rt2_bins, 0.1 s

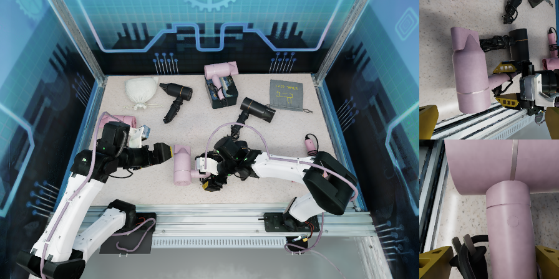R 156 19 77, -3 69 -72, 100 5 1, 65. L 169 166 232, 36 -61 -71, -6 -78 63, 93. Camera -172 -1 943, 50 0 -87, 0 -100 0

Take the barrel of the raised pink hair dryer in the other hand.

0 130 129 129 129 127 128 189 128 128 128 128 128 128 0
